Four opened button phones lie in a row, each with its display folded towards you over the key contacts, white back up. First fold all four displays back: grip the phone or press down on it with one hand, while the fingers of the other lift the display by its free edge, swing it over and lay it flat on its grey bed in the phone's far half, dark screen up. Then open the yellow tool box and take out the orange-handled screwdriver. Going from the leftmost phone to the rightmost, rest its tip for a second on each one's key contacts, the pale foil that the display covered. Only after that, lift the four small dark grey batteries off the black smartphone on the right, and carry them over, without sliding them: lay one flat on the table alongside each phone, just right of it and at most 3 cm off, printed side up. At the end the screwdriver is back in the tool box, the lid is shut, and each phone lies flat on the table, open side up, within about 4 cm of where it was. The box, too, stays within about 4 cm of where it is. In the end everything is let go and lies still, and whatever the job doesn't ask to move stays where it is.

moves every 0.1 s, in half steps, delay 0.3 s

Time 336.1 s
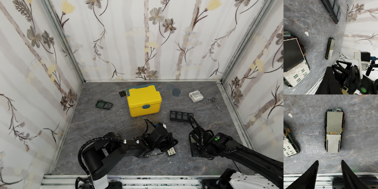C551 R574713320499598520600502495054 L549706333582553522551415513000

R514516497496504495500 L518538501493522512500
R513516494496502495500 L517540503493522512500
R510514494 L517542503492522509500
R505508496 L517544503492520509500
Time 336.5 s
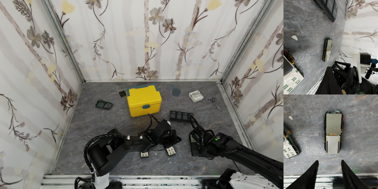C551 R574713321500598521600502494054 L554705336583553517552415509000

R501504498 L518546501492520509500
L518544501492520509500
L518542501492520509500
L508542498492516509500
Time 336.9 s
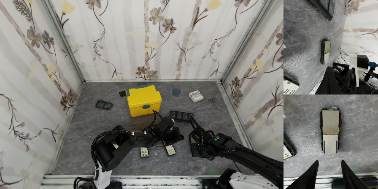C551 R576715320502598519600500493054 L558706338584553510553415504000

L505544496492514509500
L503544495491514511500
L502544497492512509500
L501542498492512509500
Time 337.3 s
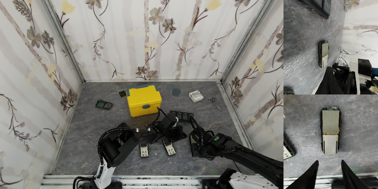C551 R576715320502598519600500493054 L563707340584553505553415500000

L499544497492510509500
L501544498492512509500
L504544498492512509500
L498542496492510509500
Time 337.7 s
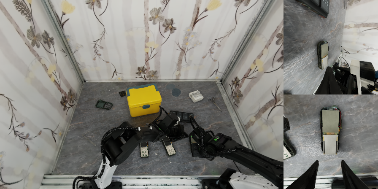C551 R576715320502598519600500493054 L565708341584554501554416498000

L492540493490508508500
L489540491490506508500
L489540491490504508500
L491538492493504508500
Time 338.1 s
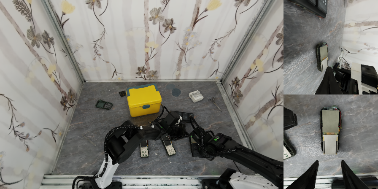C551 R576715320502598519600500493054 L567708342584554499554416496000

L489540491493504508500
L491534492493504508500
L491522495494502506500
L495508497
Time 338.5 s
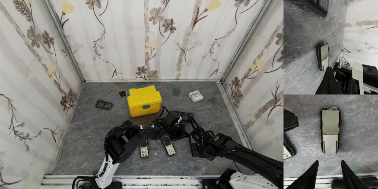C551 R576715320502598519600500493054 L566710342584555497555416497000

hold
hold
hold
hold
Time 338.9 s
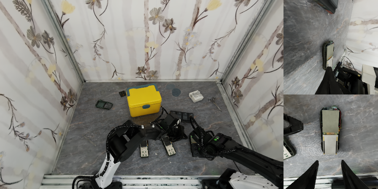C551 R576715320502598519600500493054 L565714341582558495558418499000

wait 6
R502508504 L520500505
R502514508 L539502509
R502514508 L535506507
R498518508 L533520499
R496522507 L529528487495500504500
R496520507 L529526487495498504500
